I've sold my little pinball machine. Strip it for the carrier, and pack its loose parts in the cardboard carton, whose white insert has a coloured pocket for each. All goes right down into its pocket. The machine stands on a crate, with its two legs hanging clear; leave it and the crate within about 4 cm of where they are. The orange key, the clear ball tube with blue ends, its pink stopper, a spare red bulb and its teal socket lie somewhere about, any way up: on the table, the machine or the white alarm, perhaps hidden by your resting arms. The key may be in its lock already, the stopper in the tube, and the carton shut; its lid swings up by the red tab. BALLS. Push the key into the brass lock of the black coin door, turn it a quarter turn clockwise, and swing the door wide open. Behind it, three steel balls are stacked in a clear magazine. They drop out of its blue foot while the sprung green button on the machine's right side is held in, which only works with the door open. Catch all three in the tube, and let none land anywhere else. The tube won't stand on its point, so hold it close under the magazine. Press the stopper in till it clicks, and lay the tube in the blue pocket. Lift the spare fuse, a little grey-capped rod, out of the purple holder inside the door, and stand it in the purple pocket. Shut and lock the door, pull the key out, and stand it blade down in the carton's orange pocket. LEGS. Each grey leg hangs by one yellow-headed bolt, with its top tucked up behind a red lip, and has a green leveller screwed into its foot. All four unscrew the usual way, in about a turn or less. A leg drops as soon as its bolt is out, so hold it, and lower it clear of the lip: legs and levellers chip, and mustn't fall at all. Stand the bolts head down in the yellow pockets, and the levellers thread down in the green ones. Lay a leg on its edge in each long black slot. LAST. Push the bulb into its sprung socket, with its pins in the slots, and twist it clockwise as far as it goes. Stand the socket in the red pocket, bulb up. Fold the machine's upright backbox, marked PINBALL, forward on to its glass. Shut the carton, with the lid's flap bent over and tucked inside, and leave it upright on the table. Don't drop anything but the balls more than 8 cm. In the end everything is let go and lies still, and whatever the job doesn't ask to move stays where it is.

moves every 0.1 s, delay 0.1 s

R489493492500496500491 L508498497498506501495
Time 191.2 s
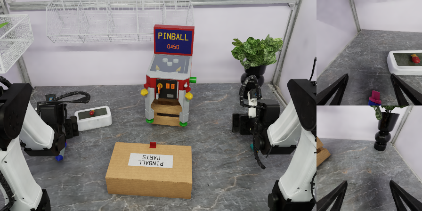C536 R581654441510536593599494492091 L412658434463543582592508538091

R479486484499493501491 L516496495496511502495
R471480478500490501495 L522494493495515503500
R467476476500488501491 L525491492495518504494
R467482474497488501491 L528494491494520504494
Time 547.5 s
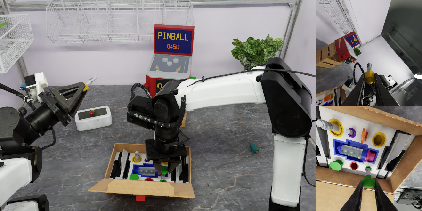C536 R505656378502600502599497512027 L455595397570471565507412453019

hold
R500502498499499499490
R500504497
R500506496499499498490
R500507495498499497490
R500508495498498497490
R499509495499498498490
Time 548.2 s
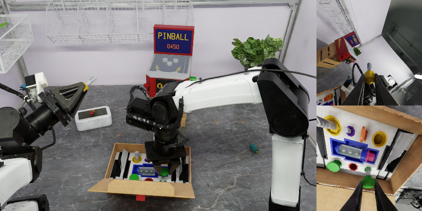C536 R505658377504600501599496513027 L455595397570471565507412453019

R500509498
R500510500500500500490
R501511501
R501514501
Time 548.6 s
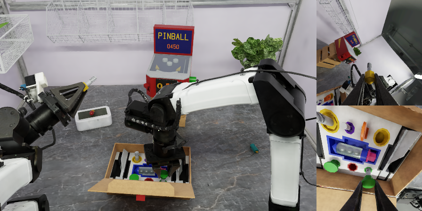C536 R505659377505600500599495514027 L455595397570471565507412453019

R501515501
R501514501
R501514501
R501514501501501500490
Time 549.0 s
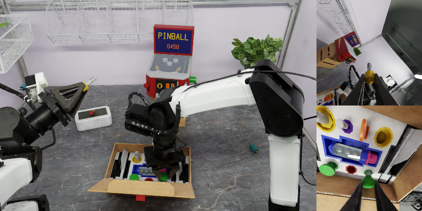C536 R505662377505600500599495514027 L455595397570471565507412453019

R500514501
R500511501
R501508501
R501506502
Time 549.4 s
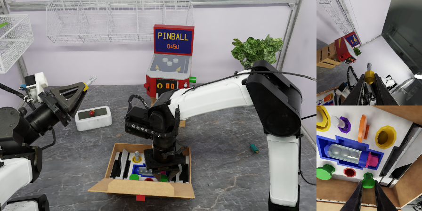C536 R505664377506600500599495514027 L455595397570471565507412453019

R501506502
R501505502
R501505501
R501504501
R501503501
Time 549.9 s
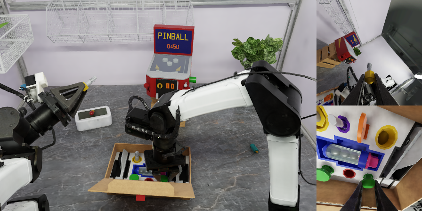C536 R505665377505600500599495514027 L455595397570471565507412453019

R502502501
R500500500500500500490
hold
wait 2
R500500500500500500514
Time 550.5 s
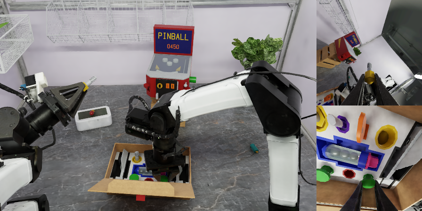C536 R505665377505600500599495514027 L455595397570471565507412453019

R500500500500500500509
R500500500500500500506
R502500499
R503500499
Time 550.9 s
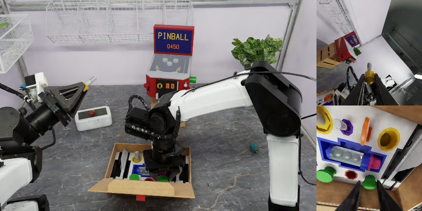C536 R504665377503600501599496514036 L455595397570471565507412453019

R503500499
R503500499
R502481497
R502463496
R497446502499499503500
R492435507500499508500
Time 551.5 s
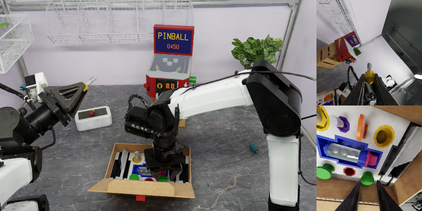C536 R505662377506600499599494514036 L455595397570471565507412453019

R488437511498498515500
R486442513496497521500
R482446514495496525500
R476447513495494527500
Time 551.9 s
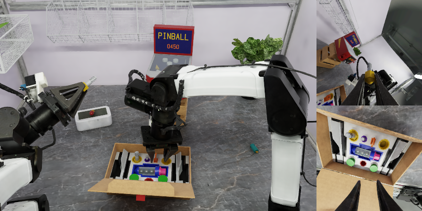C536 R500646382494600499599506513036 L455595397570471565507412453019

R471444513495493530500
R468441513496492532500
R468440514496492533500
R467438514497492534500
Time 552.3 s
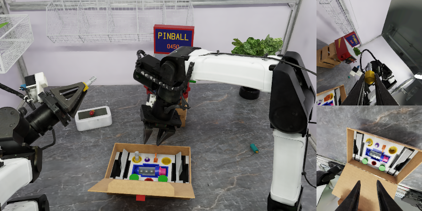C536 R494634388470595491594531513036 L455595397570471565507412453019

R465436514498491534500
R465437514498491534500
R465439514498491534500
R465443515497491534500
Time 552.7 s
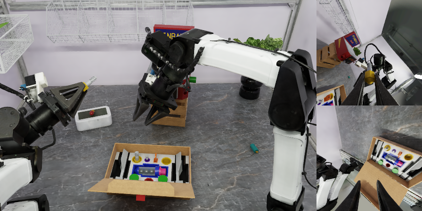C536 R486618394445582487581557515036 L455595397570471565507412453019

R465445516496491533500
R465442517497491534500
R466438517498492535500
R468436516498492535500
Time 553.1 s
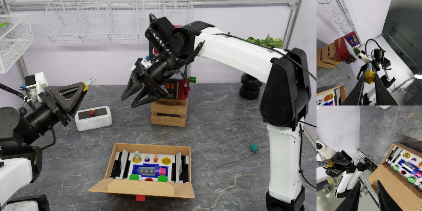C536 R477608400426565481564576513036 L455595397570471565507412453019

R469446509499493529500
R471457504500493523500
R475467498501494518500
R479472498502495515500
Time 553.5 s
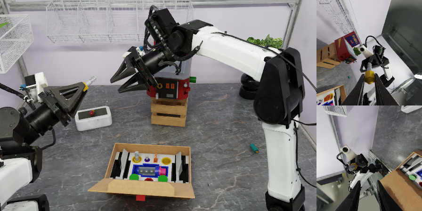C536 R471600403417551478550586511036 L455595397570471565507412453019

R481474496503495513500
R483476495503495512500
R483479495502495511500
R484479496503495511500
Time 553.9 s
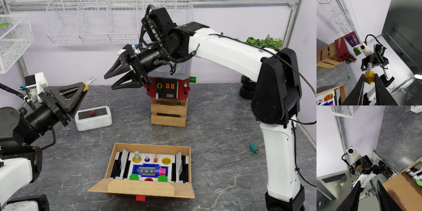C536 R467598403414546477544589511036 L455595397570471565507412453019

R485480495503495510500
R488480495503495509500
R491480495503495509500
R492480496504496509500
